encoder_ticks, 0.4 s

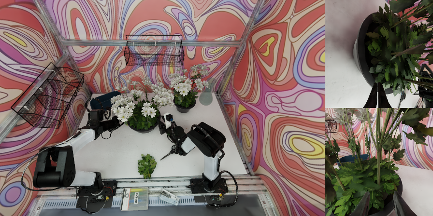R joints 38 109 29 83 3 6, 362 -40 140, 83 56 4, 56 -82 -10, 32. L joints -1 79 41 -4 37 -30, 354 198 124, 58 -61 -55, -3 -68 73, 4. Camera -145 -34 857, 64 -2 -77, -2 -100 1
2482,3291,2375,2993,2087,2114,32,2033,2950,2513,2002,2465,1702,4

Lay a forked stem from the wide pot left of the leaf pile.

2485,3294,2377,3002,2086,2111,31,2028,2955,2513,2008,2465,1698,3
